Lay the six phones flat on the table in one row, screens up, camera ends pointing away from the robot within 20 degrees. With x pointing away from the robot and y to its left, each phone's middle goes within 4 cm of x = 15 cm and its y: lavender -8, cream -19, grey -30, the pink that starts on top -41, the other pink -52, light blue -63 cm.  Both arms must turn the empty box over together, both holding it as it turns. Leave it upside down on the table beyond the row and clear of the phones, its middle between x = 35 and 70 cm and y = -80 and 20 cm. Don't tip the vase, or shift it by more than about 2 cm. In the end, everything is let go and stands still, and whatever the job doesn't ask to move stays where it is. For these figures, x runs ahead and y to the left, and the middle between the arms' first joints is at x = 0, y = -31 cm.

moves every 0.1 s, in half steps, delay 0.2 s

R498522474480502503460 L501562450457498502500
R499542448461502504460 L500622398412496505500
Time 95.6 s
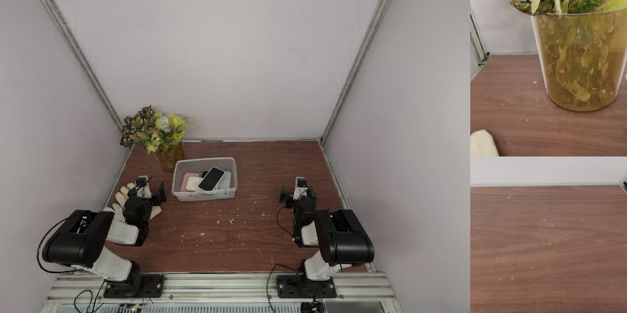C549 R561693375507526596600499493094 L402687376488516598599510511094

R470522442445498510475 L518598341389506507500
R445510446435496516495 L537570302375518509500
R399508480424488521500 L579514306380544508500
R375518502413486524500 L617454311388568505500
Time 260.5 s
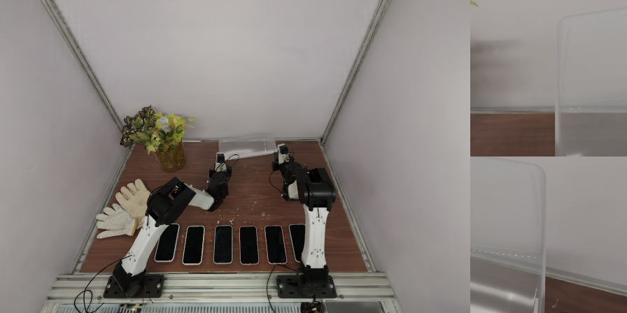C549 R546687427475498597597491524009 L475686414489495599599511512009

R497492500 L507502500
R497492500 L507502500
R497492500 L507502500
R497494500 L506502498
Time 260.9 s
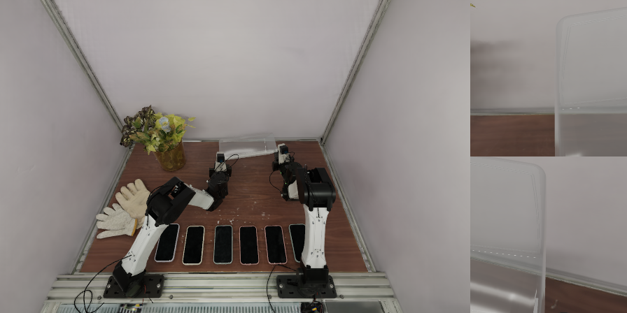C549 R546687427476497597597491524009 L475686415490494599599512511009

R497494500 L506502498
R497494500 L504502499
R497494500 L504502499
R497494500 L504502499
R497494500 L504502499
R497494500 L503502498
R497494500 L503504498
R497494500 L503502498
R497494500 L503502498
R498494497504498502492 L504504495502502499491
R498492494507498502492 L502504493503500498491
R499498488508498501492 L503510488
R498508484508498501492 L503518483504500499491
R497520480507498502492 L503526478
R496528478 L503532473
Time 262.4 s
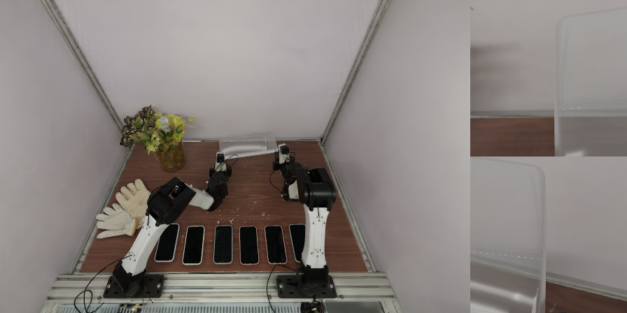C549 R547686426476495597597491524009 L476686415491492599599510510009

R499530481501496502492 L501532474
R498528487498496501492 L501530477497498502491
R496526491 L499528481
R492526493496496501491 L500526483494498502491
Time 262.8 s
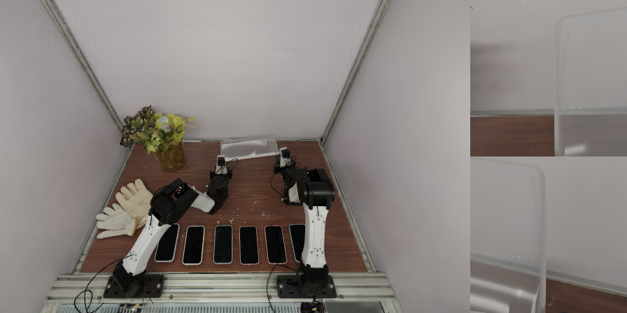C549 R548688423476492597597491523009 L476688413492490599599510509009

R492526493494496499491 L498526484494496502491
R492526496494496499491 L499526486494496502491
R492526496494496499491 L499526486494496502491
R492526496493496500491 L499526486494496502491
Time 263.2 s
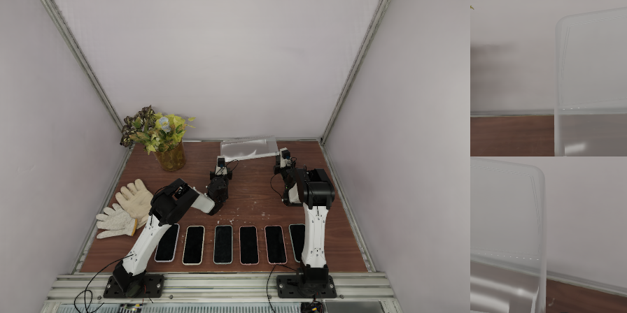C549 R548688423476491597597490523009 L476688412492489599599510509009

R493524498493498500491 L498524487494496502491
R496524498493498500491 L497524490494498502491
R500524500493500500491 L498522494494498502491
R500524500493500500491 L498522497494498502491
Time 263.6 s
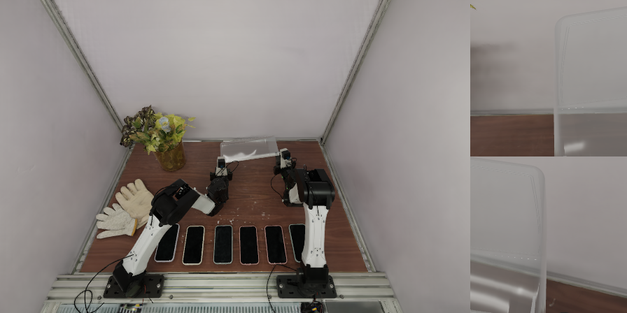C549 R548688422475490596597490524009 L476688411492489599599510509009

R501524502493502500491 L499520498494498502491
R501522502492502499491 L499520498494498502491
R501522502492502499491 L497520500494498502491
R501522502492502499491 L497520500494498502491
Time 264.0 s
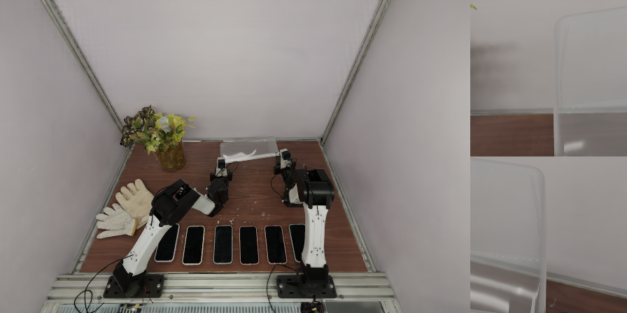C549 R548688422475489596597490524009 L476689411492489599599510509009

R501522502492502499491 L497520500494498502491
R501522502492500499491 L497520500494498502491
R501520502492502499491 L497520500494498502491
R501520502492502499491 L497518500494498502491
R501520502492502499491 L497516500
R501520502493500500491 L497514500
R501516502493500500491 L497516500
R501516502493500500491 L497514500
R501516502493502500491 L497514500
R501516502493502500491 L497514500
R501516502493500500491 L498514501
R501516502493500500491 L498514501
R501516502493500500491 L498514501
R500516500494502499491 L498514501
R501514502494500499491 L498514501
R501514502494500499491 L498514501
R500514500494500499509 L499514498496500501509
R502514499 L499514498
R501516494494500499500 L498516494
R500512490498500497500 L496510498494498509509
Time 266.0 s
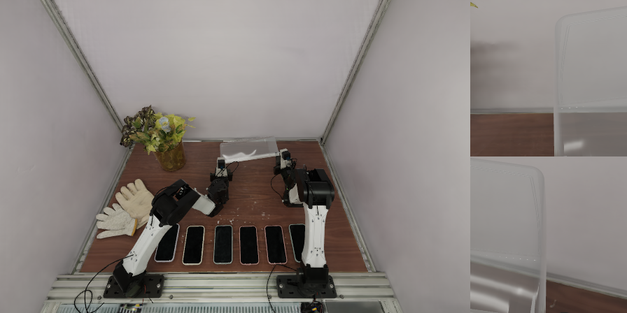C549 R548688422475489596597490524009 L476689410491489599599510510009

R498500487501502494500 L494502499495496511500
R497490485504500492500 L493496498495496511500
R495470484513498491500 L490480500500496510500
R501424492531502488500 L482456503506492508500
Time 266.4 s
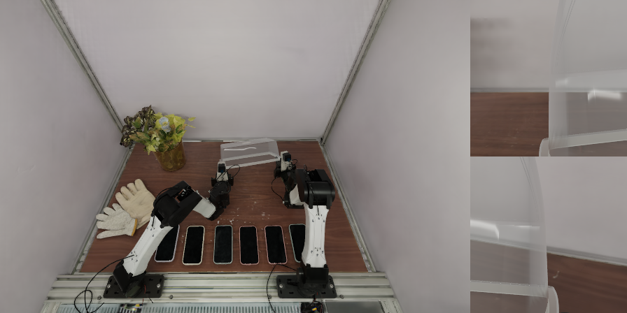C549 R549695421476500597597497524010 L478695408493495600600506507012

R506390501543504488500 L475426513514488505500
R513372508551506488500 L467410519520484503500
R515360514557508486500 L462400526524480502500
R517352520559508486500 L460392529526480501500
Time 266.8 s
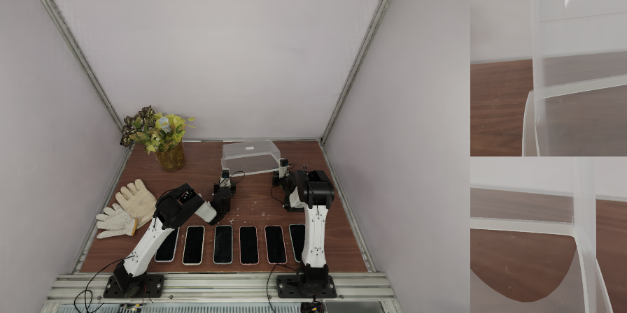C549 R546711416471521593596505529009 L482706403500508600599511499010

R518348521562510487500 L460388529527480500500
R518346521562510487500 L458388531527480500500
R518348521562510487500 L458386531527480500500
R515348521562508487500 L466388528527482500500
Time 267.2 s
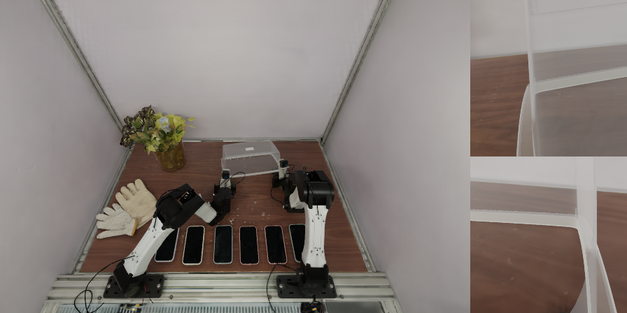C549 R546712415471522593596505529009 L482707402501509600599511498010

R514354519559508489500 L469394525527482500500
R511370515553506491500 L475412520523486501500
R507398510545504494500 L487442509517492503500
R505422506535502497500 L496474501508498507500
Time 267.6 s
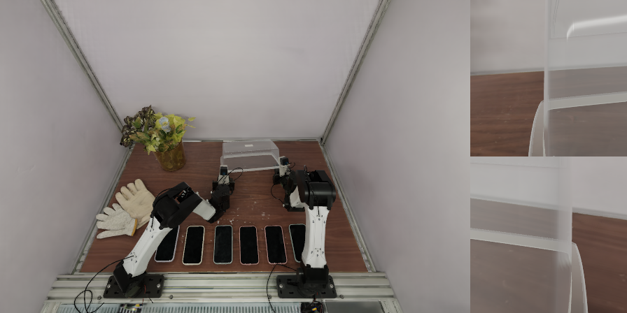C549 R547706417473516595596500528009 L480701405497504600599510503010

R502440503529500499500 L502496499501500509500
R501450502523500501500 L504506499499502508500
R501458502520500500500 L504508499
R500468500516500501500 L504508499
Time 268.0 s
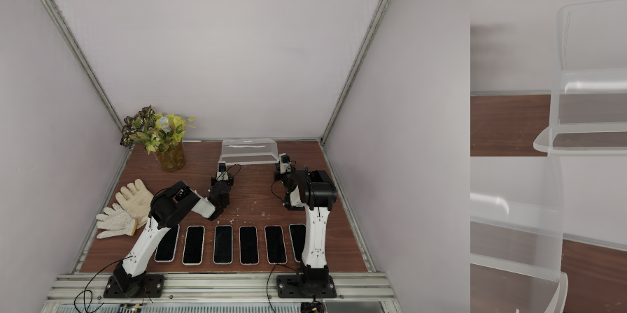C549 R548697418475506597596494526009 L478692406492496600599509508010

R500478500511500502500 L504508499
R502488499506500501500 L503508500
R500498500 L502508499
L502508499
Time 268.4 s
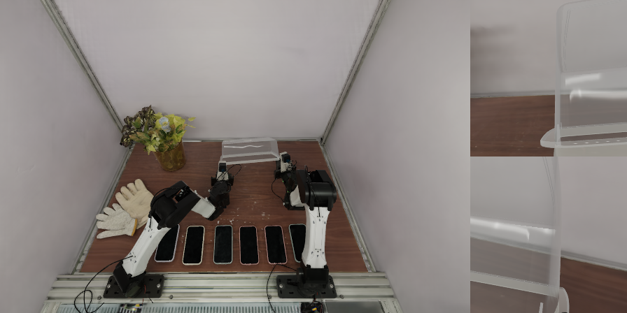C549 R548693419475499597596492525009 L478692406492496600599511508010

R499506498 L502508499
R499508498 L502508499
R500508500 L502508499
R499508498 L502508499
R500508500 L502508499
R499508498 L500506500
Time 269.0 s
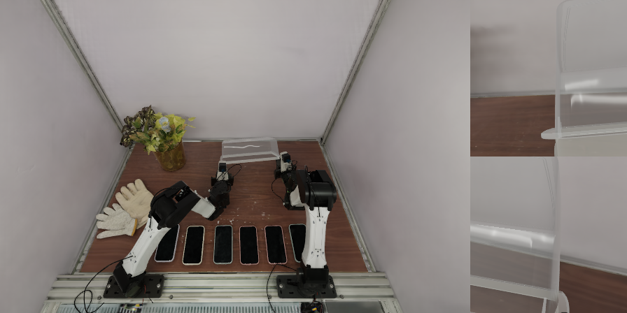C549 R548692419475497597596492525009 L478692406492496600599511508010

R499506498 L502506499
R499506498 L502506499
R500506500 L500504500
R500506500 L502504499
R500506500 L502504499
R500506500
R500506500 L500504500
R500506500 L500504500
R500504500
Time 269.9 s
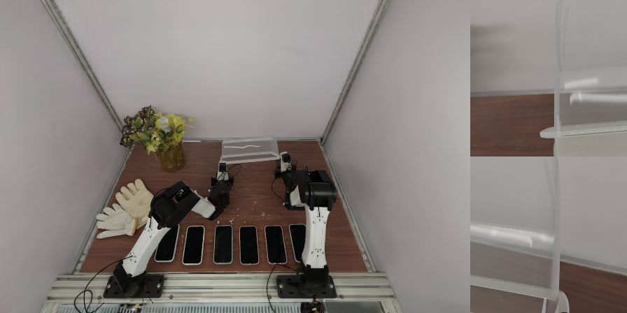C549 R548692419475498597596492525009 L478693406492496600599511508010

hold
hold
hold
hold
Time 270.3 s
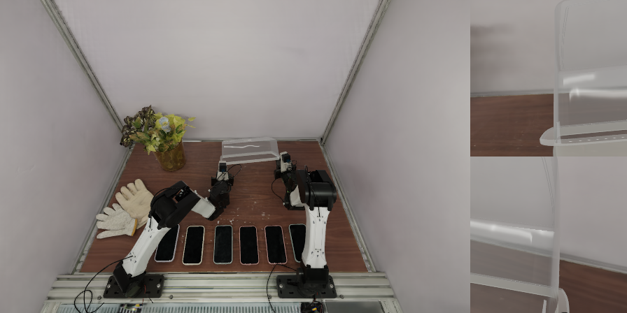C549 R548692419475498597596492525009 L478693406493496600599511508010

R508504501498506504540 L500508503498498497540
R515506504498512507540 L498510507498498494540
R521508505495522511528 L496514518496496488525
R524512505493528515507 L496514528497494485500
R517518500491526511500 L494520529494494485500
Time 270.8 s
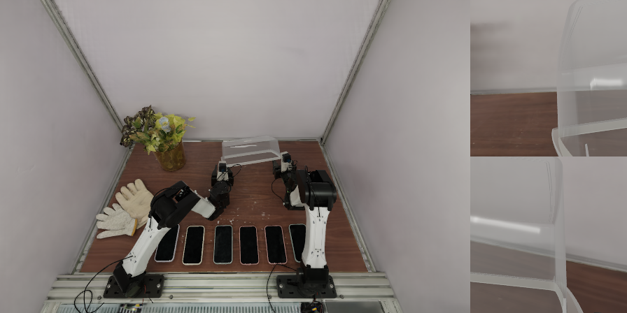C549 R549692419477499597597493523049 L478693406493497600599510507050

R511524495490520510500 L489526523492492486500
R508536484486512505500 L489536505489494491500
R504542475484506502500 L492544493485494493500
R502550472480504500500 L493550483483494497500
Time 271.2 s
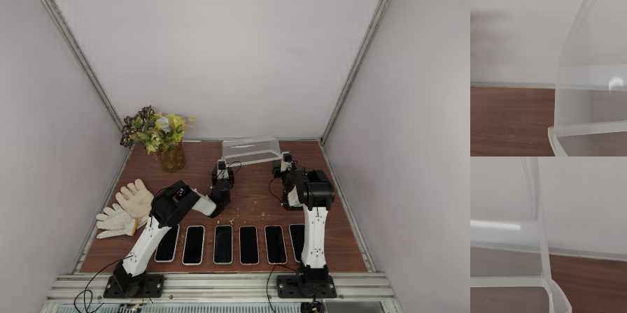C549 R551694419487501599599499513053 L478695409492501600600503508053

R500550470482502499500 L495556476482494499500
R500550470479502498500 L493560470477494499500
R500552470479502498500 L498558467477496499500
R500554470476502498500 L498556464476496498500
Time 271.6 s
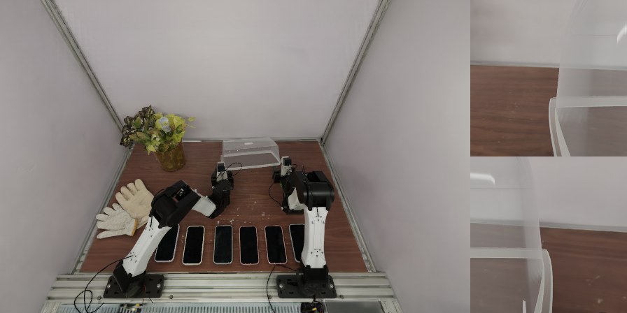C549 R551702415489510599599500511053 L478702408491509599600502509053

R502550472475500496500 L496548468476496498500
R500546470472500496500 L495538469473494497500
R502540472469500495500 L495532469472496498500
R502530472466500495500 L497532465465498503500
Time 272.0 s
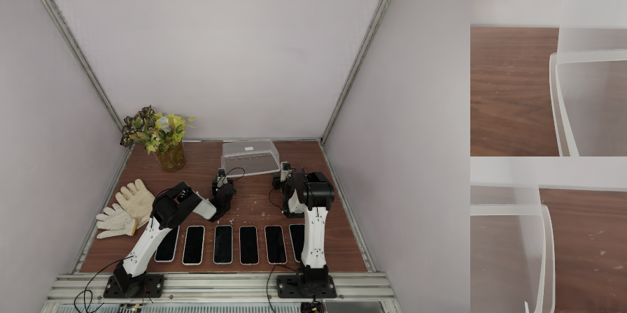C549 R552711410489524597599501511053 L478712403491522597600502509053

R502534469461500494500 L498534464462500506500
R503526470464500494500 L498526467462500503500
R503516473466500495500 L499518471465500503500
R503504470476500495500 L502506469472500503500
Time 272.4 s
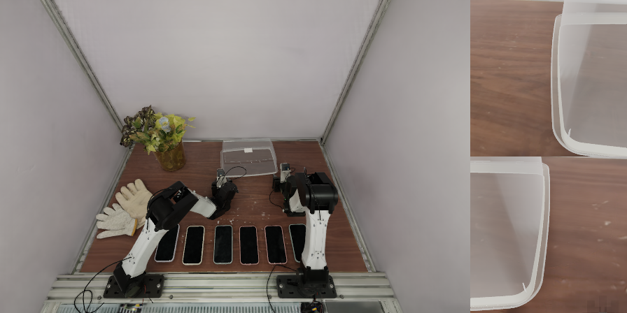C549 R552715408489537592599502511053 L477714400490534593599500510053

R504494468484500495500 L504498465480500503500
R505490459492500496500 L504496455488498504500
R506486454499500496500 L505494446495498504500
R507486445499500496500 L503490436496498505500
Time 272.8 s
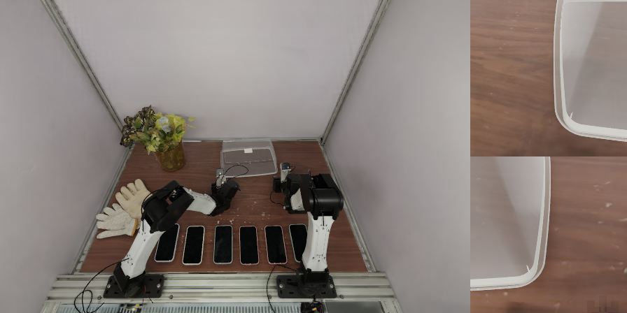C549 R552715404490546588599503510053 L478715397490544589599500511053

R508486442 L496488431496498505500
R508480440498498497540 L493478433496496508540
R506474441495498496540 L488468437497496510540
R506454451498500497521 L489446448499496508522
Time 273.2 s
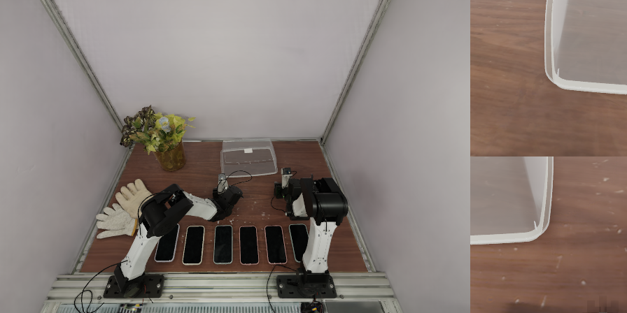C549 R552715395490549586599503510063 L480715388492547588600500509062

R506440461 L491426460502496506500
R506438478505498496500 L493418480508494501500
R506446488505500496500 L493426490510494500500
R506474491 L492450496508494501500
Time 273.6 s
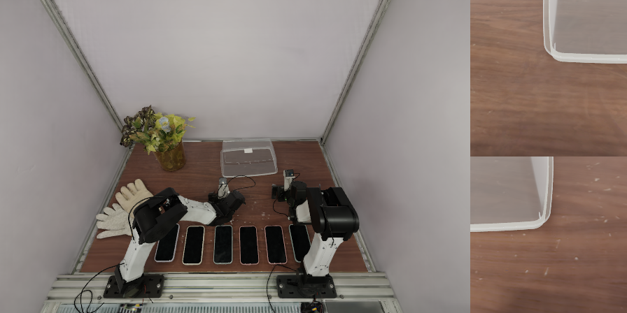C549 R553707389490549587599502510093 L481710380493550586600502507093

R503492490 L490468497507494502500
R502498493 L490472497507494502500
R504494495 L492470499508494501500
R503492498 L493470500508494501500
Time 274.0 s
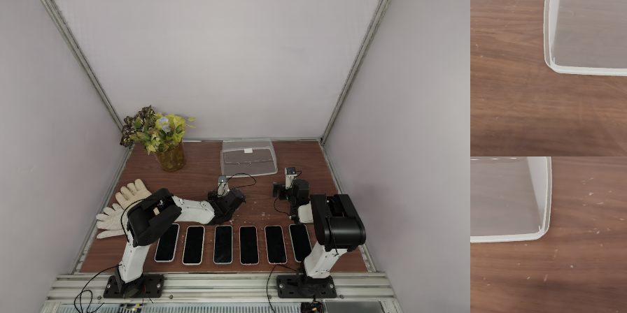C549 R553703388490548587599502510093 L481706379493549587600502507093

R503490498 L493470500508494501500
R503490498 L494472499507496502500
R503492498 L496478501506496501500
R503498498 L497488500
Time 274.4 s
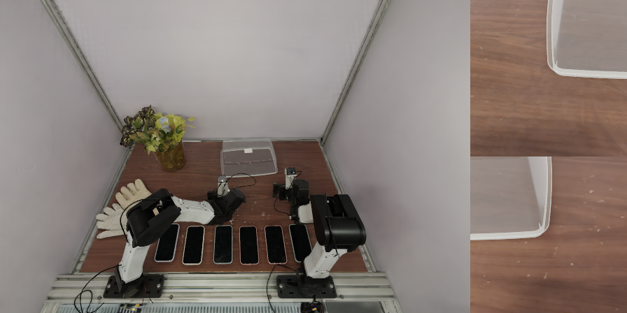C549 R553703388490548587599502510093 L481704379491548587600502509093

hold
hold
hold
hold
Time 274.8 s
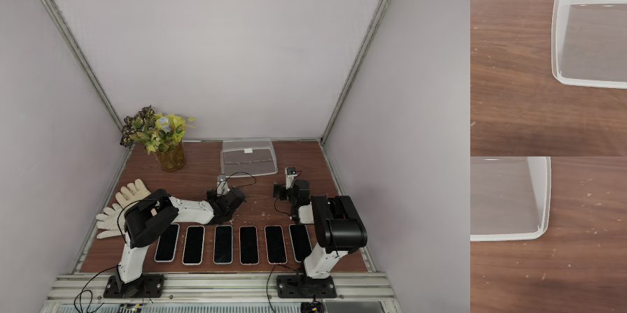C549 R553702387491548587599501510093 L480702379490546588599502510093

hold
hold
hold
hold
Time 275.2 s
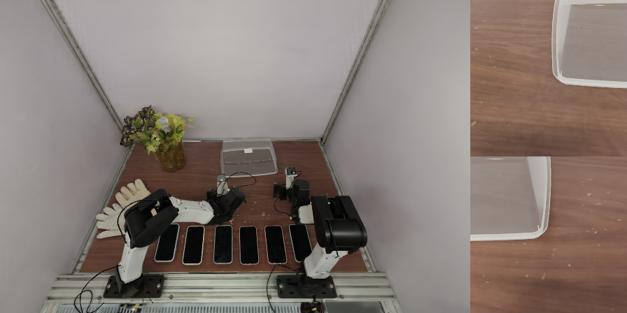C549 R553702387491548587599501510093 L480702379490546588599502510093

hold
hold
hold
hold
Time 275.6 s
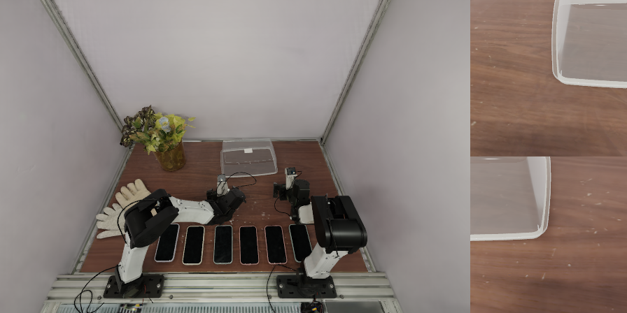C549 R553702387491548587599501510093 L480702379490546588599502510093

hold
hold
hold
hold
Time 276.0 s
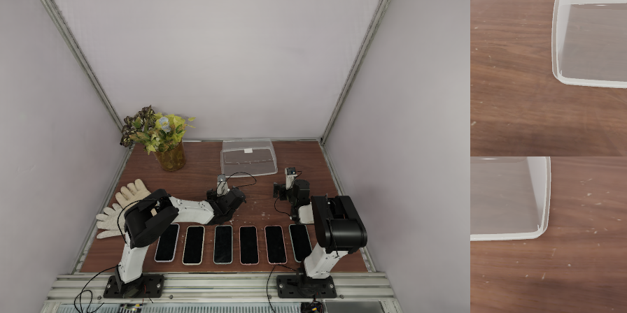C549 R553702387491548587599501510093 L480702379490546588599502510093

done
